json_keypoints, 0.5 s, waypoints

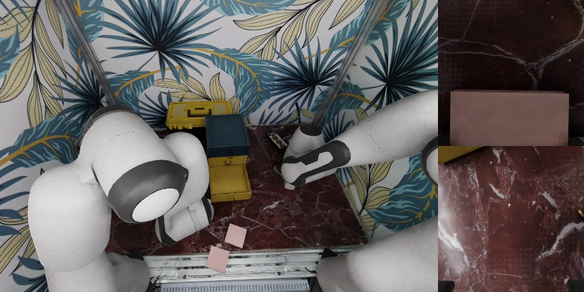R 380 -252 121, 0 -1 -100, 96 -29 0, 78. L 242 173 12, 0 0 -100, -25 -97 0, 74. Camera -67 64 872, 63 -2 -78, -1 -100 1
{"right": {"points": [379.7, -250.6, 241.3, 332.8, -237.6, 121.2, 426.3, -265.5, 121.4]}, "left": {"points": [242.1, 173.0, 131.8, 230.4, 128.0, 11.6, 254.1, 218.8, 12.0]}}

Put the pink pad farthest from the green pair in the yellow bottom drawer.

{"right": {"points": [379.7, -250.5, 241.2, 332.8, -237.6, 121.1, 426.4, -265.5, 121.3]}, "left": {"points": [240.4, 174.6, 145.9, 229.3, 131.7, 25.8, 251.3, 218.2, 26.1]}}
